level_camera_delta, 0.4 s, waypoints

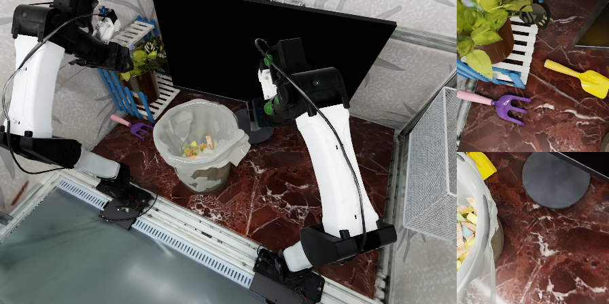R 96 451 417, -12 83 54, 98 0 22, 70. L -316 431 602, 14 80 59, 97 1 -24, 70. Camera 811, 0 82 57, 100 0 0

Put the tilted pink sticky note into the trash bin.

R507492507506500500499 L500500500500500500501
